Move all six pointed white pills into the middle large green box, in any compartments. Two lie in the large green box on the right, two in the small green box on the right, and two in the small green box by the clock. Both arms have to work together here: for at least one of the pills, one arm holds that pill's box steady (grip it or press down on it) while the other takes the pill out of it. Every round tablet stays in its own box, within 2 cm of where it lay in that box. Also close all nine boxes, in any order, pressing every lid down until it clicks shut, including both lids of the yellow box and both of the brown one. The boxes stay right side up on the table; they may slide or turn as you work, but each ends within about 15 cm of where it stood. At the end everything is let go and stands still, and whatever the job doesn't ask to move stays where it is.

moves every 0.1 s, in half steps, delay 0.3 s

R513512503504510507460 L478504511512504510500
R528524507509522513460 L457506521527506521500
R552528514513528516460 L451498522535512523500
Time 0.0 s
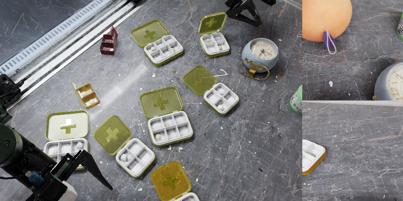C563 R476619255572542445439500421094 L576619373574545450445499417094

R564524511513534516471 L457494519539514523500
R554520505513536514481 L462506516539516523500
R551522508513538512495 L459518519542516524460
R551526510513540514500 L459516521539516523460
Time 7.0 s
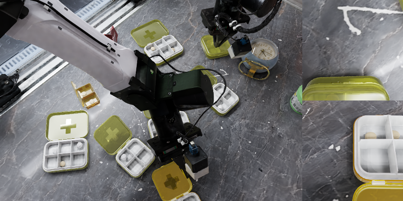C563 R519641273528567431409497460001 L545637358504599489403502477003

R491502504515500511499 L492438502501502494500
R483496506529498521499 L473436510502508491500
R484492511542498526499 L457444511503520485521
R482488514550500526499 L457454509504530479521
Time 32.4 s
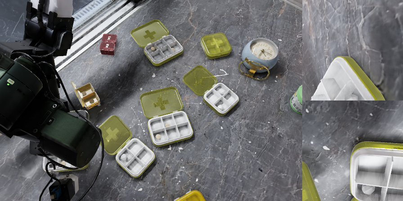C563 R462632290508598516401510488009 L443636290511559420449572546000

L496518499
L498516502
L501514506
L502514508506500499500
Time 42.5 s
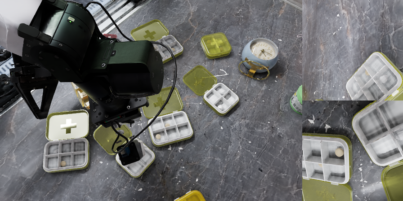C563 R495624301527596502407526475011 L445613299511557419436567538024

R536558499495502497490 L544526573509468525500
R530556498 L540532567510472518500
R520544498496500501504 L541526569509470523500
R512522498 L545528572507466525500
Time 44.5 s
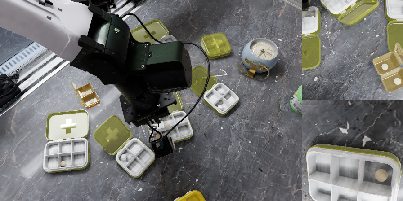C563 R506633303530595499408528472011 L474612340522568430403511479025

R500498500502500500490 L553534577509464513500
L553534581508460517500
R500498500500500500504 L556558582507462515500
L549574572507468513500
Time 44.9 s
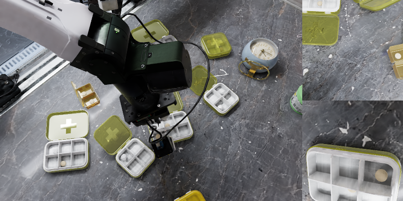C563 R506633303530595499408528472011 L480611348524570433406498465025

L541586561507474507500
R500498500500500500490 L529566541507480503500
L519550525504486499500
R500498500500500500504 L514544518504492497500
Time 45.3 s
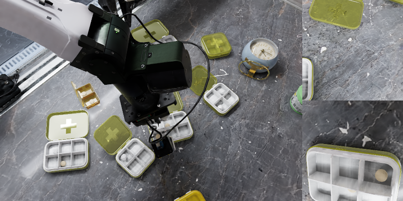C563 R506633303530595499408528472011 L486618358526573436413488452025

L517550521507494493500
R500498500500500500490 L517554523510496490500
L517548521510496490500
R500498500500500500504 L517546521510498490500
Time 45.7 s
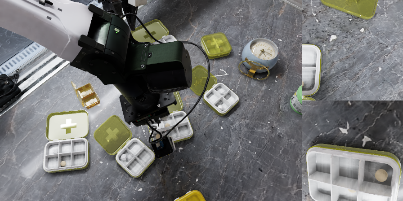C563 R506633303530595499408528472011 L487622360526572436416484448025

L517544523510498490500
L517546523510498490500
R500498500500500500490 L517544523512498489500
L517538523512498489500
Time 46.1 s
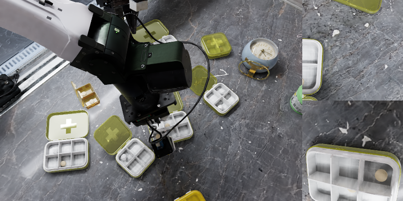C563 R506633303530596499408528472011 L488625360526573436416484448025

R502498500500500500504 L517532523510498490500
L517530523510498490500
L517532523512498489500
R504498499502500498490 L517530523512498489500
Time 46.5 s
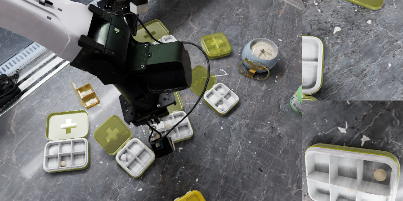C563 R506633303529596499408528472011 L488627360526573436416485448025

R504496499 L517530523512498489500
R504498499500500498504 L517526521510498490500
R504498501 L513516516507498493500
R504498501 L508508511505498495500
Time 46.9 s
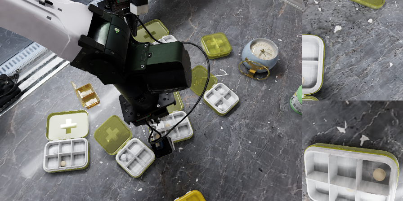C563 R506633303529596499408527472011 L488629361527573438416487447025

R504498499502502498490 L504504507
R504498499 L501504504
R504498501500500498504
R502498502
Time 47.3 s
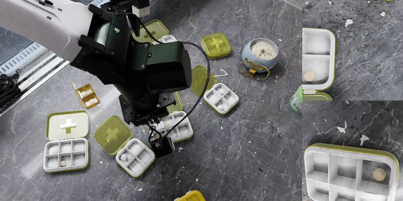C563 R506633303529596499408527472011 L490631363530574440416491446025

hold
R500498500500500500490
hold
R500500500500500500504
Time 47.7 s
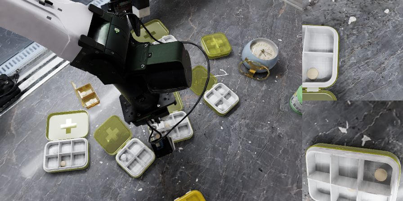C563 R506633303530595499408528472011 L490631363531575441416492446025

hold
hold
R500500500500500500490
R494516499501500506490 L501518504507502496500
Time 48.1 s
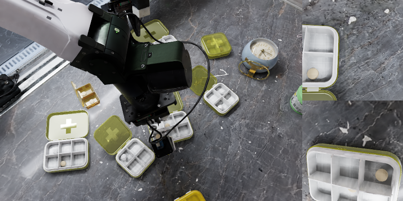C563 R506633303530595499408528472011 L490631363531575441416492446025

R490534500500500512504 L502540510517502492500
R486546501501500514500 L505550515522502489500
R482558502502500518500 L505548515520502490500
R480554502501500516490 L502528508511502496500
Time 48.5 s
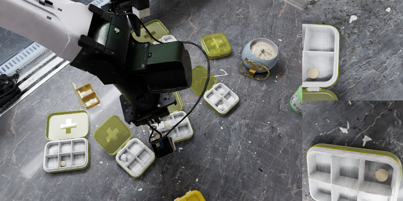C563 R507633303530596499408528472011 L490634364533576444416496446025

R480546502501500516490 L498516502506502499500
R484530501500500510504 L496508501
R486520501502500508500 L494508501
R488516500501500506514 L494506501503502504500
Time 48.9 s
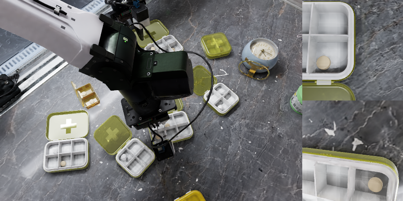C563 R505639303524597499407523472011 L492639366537578450416506446025

R488516500501500506506 L494504501
R490508502 L494504501501502506474
R492498502500500502500 L492504502501502506474
R496484501500500498500 L492504502503502505491
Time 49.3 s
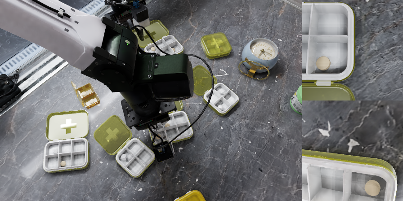C563 R505639303524597500407523472021 L492639366538578450416506446025

R498470500499500494500 L492504502503502505500
R502450500498500488500 L493504504503502505500
R506434499499500484500 L492504502503502505500
R484424493498502490500 L491498508517504511499
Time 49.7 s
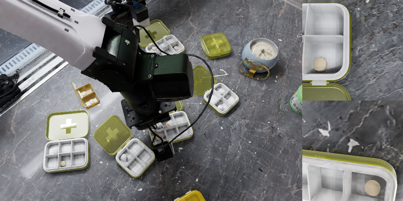C563 R505639303524597500407523472017 L492639366538578450416506445001

R461424490498504498500 L493490514530504516499
R457442490499504504500 L493488514530504516499
R437462482497506507521 L495490515530504516499
R419482474497508507521 L497496517534506516499
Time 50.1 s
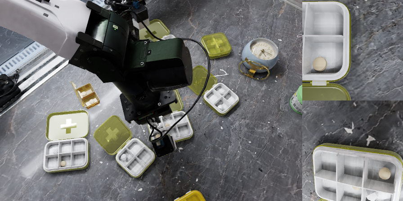C563 R506628303532595499409530472017 L491639366535582454416505446001

R404494471495510507511 L501494514534504516499
R394502471496510509500 L500490508534504516499
R399506474493508507500 L500494512534506516499
R398510472494508509500 L501496514536506515499
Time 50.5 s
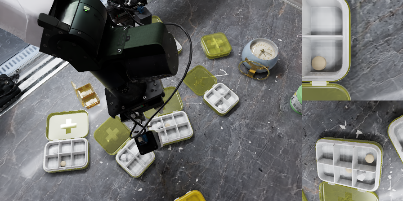C563 R497622301532595498408531475038 L490637366525590466416503446001

R422512479494504509500 L501498514527506511499
R424510477494504509500 L501498514527506511499
R416514477494504509500 L503496514529506510499
R397516474494506511500 L506492509531504514499
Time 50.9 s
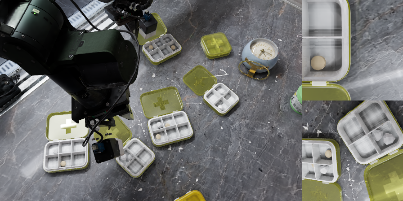C563 R484621297531595495407530480038 L490636366516596479416502446001

R418512480494504509500 L504494507524506509499
R421512482494502509500 L502494512527506511499
R414516481496502511500 L503494514529506512499
R395520475496504511500 L506492509534504516499
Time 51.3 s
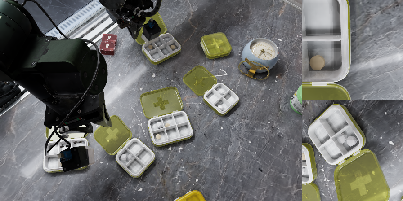C563 R472620293531595492406529483038 L490635365508599491415502447001

R419516484496502511500 L504494511525504511499
R422522487496500509500 L503494514527506513499
R420530486496500509500 L504492518531506514499
R410536482496500509500 L504490511534504516499
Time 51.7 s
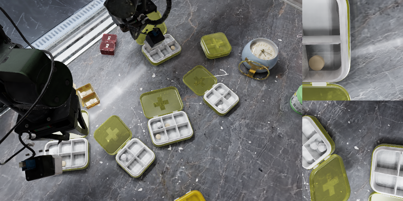C563 R461620289530595489405528487038 L490635364502600501415502447001

R428554486498498509500 L505488513540504518499
R449576498500494508500 L506486517546504523499
R469570506502492510500 L504490520539504519499
R487542505501494504500 L504490520539506521499
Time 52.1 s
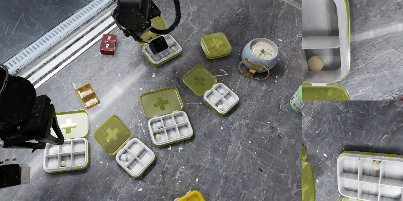C563 R450623285529595485404527490038 L491634363494599514415502448001

R502512498 L502488520541506522499
R500510500 L505488513541504522499
R495512503 L507490515539504521499
R493514504 L503488524529506514499
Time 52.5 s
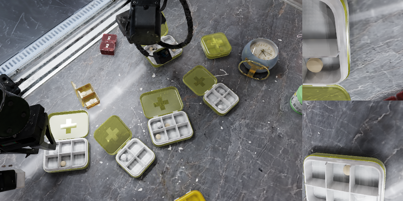C563 R447630285526596486404525488038 L492634362485594529414502449001

R493514504 L500488529522504510499
R493510504 L498488529518504507499
R496506503 L499490527515502505499
L501492522513502503515
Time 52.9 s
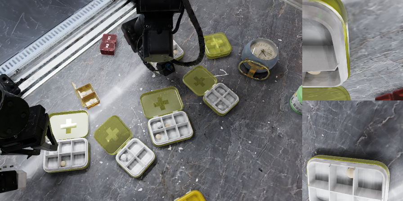C563 R446631286526596486404524487038 L492634360478589539413501450001

L501494522513502502515
L502494518511500502511
L502496512508500500500
L501498506
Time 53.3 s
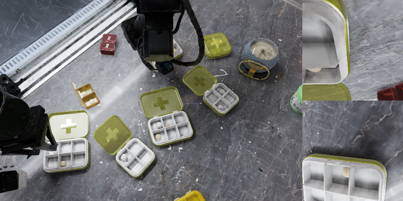C563 R446631286526596487404524487038 L492634362478588542413501451014

hold
L503490495491502498500
L508480488485502495500
L509462484476502493500
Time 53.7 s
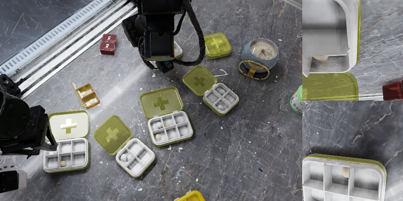C563 R446631286526596487404524487038 L492633364477586545413503451014

L512446481470502492500
L509436486468502492500
L507436493470502494500
L507428507478502492500
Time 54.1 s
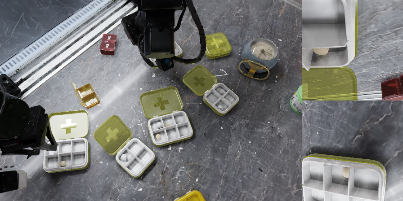C563 R446631286526596487404524487038 L492629362477589540413500451014

L509418516485502489500
L509430516489502488500
L511434516478502480500
L514440518468500472500
